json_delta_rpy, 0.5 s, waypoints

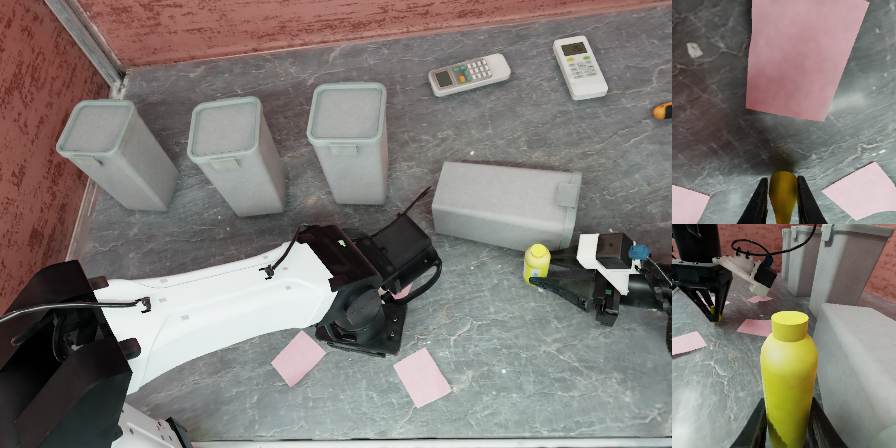R 275 -139 58, 24 95 -18, 97 -22 10, 29. L 186 81 24, 0 -4 -100, -17 -99 4, 19. Camera 8 4 697, 46 18 -87, 8 -98 -16

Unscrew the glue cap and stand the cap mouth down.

{"right": {"position": {"x": -27.7, "y": 0.3, "z": -8.3}, "rotation": {"roll": 7.4, "pitch": 4.8, "yaw": 8.8}, "grip": 0.15}, "left": {"position": {"x": -5.1, "y": 6.3, "z": -11.3}, "rotation": {"roll": 2.6, "pitch": 0.7, "yaw": -1.4}, "grip": 0.06}}
